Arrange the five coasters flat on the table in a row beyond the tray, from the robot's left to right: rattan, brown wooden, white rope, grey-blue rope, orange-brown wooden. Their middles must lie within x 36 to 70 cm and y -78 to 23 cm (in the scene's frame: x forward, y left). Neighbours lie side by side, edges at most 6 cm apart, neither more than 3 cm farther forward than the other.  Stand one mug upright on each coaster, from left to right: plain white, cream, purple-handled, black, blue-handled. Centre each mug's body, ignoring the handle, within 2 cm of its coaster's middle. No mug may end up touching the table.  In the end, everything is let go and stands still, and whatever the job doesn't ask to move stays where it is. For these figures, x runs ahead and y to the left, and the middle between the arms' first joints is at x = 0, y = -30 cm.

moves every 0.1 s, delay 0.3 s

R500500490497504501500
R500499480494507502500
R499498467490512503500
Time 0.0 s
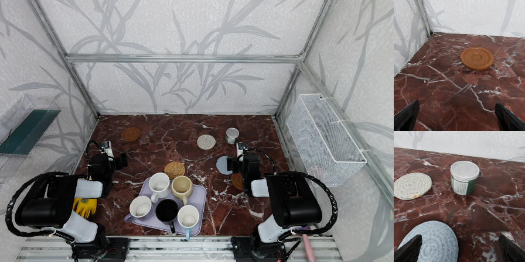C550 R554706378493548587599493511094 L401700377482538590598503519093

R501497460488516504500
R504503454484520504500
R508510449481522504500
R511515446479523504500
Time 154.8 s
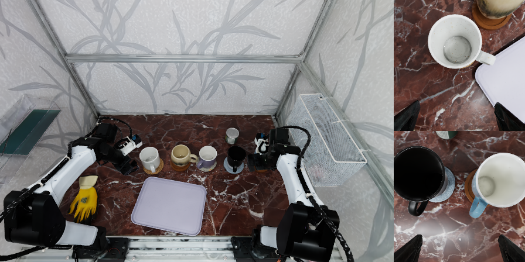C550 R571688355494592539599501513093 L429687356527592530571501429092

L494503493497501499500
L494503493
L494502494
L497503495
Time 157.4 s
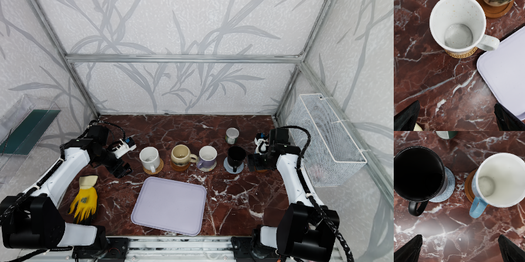C550 R571688355494592539599501513093 L424688353529592527570499429092

hold
hold
hold
hold
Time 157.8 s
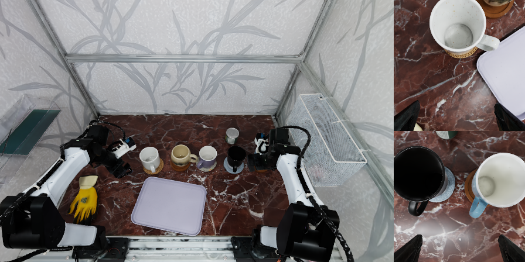C550 R571688355494592539599501513093 L424688353529592527570499429092

hold
hold
hold
hold
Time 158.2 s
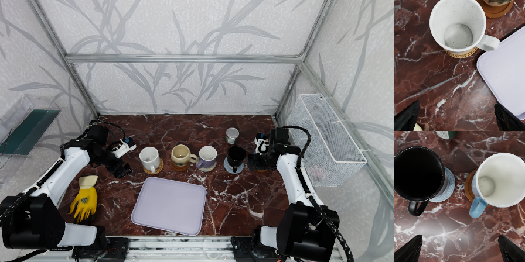C550 R571688355494592539599501513093 L424688353529592527570499429092

done
